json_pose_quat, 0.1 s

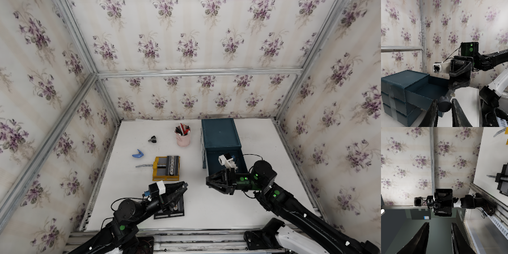R 153 -39 300, 10 99 -4, 2 -5 -100, 30. L 133 59 307, 40 -89 23, -91 -41 2, 16. Camera -114 34 904, 66 -2 -75, -5 -100 -2
{"right": {"position": [0.153, -0.039, 0.300], "rotation": [0.690, -0.722, 0.026, -0.042], "gripper": 0.030}, "left": {"position": [0.133, 0.059, 0.307], "rotation": [0.432, 0.526, -0.332, 0.653], "gripper": 0.016}}

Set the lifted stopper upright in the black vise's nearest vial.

{"right": {"position": [0.149, -0.068, 0.282], "rotation": [0.568, -0.809, 0.021, -0.149], "gripper": 0.036}, "left": {"position": [0.136, 0.074, 0.243], "rotation": [0.363, 0.679, -0.328, 0.547], "gripper": 0.001}}
